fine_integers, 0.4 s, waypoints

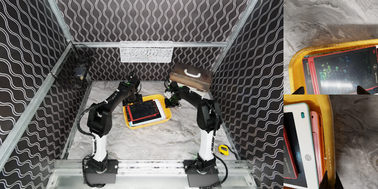R 412 -141 59, 12 24 -96, 22 -95 -21, 8. L 398 121 128, 21 -9 -97, 15 -98 12, 94. Camera -119 58 882, 62 0 -78, 1 -100 0
41218,-14144,5881,-28867,-3077,-2089,819,39754,12085,12762,30094,2456,3078,9360

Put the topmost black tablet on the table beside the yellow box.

41013,-14303,6291,-29095,-1828,-2198,0,39737,12103,12736,30094,2456,3078,9360
